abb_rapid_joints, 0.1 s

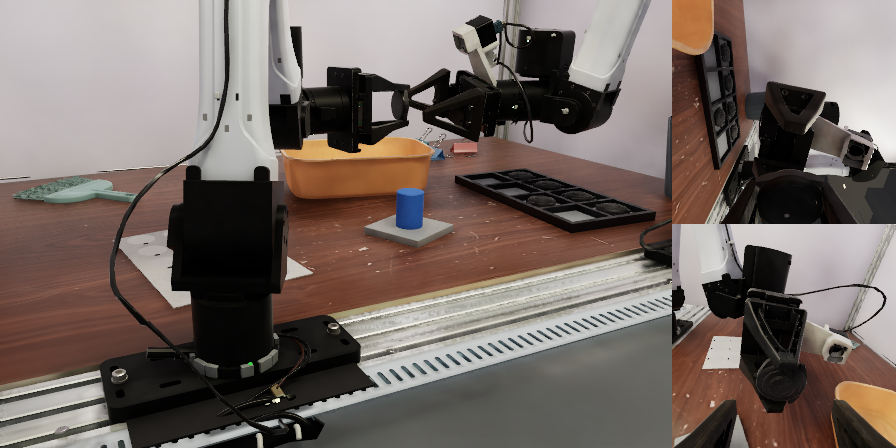R joints 21 102 27 77 -61 -8, 275 -41 155, 14 99 -2, 97 -14 19, 66. L joints -28 104 35 68 59 -90, 275 -5 158, 7 -100 -1, 2 -1 100, 40. Camera -429 419 266, 86 -41 -32, -43 -90 0
T_ROB_R: MoveAbsJ [21.0,102.1,26.9,77.0,-61.4,-8.2], vmax, fine, tool0;
T_ROB_R: g_MoveTo 65.8;
T_ROB_L: MoveAbsJ [-27.9,104.2,35.0,68.2,58.5,-90.2], vmax, fine, tool0;
T_ROB_L: g_MoveTo 39.8;

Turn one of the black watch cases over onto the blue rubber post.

T_ROB_R: MoveAbsJ [17.0,103.0,24.1,73.5,-70.5,-11.7], vmax, fine, tool0;
T_ROB_R: g_MoveTo 66.3;
T_ROB_L: MoveAbsJ [-24.3,100.2,33.4,61.6,61.7,-86.4], vmax, fine, tool0;
T_ROB_L: g_MoveTo 35.7;
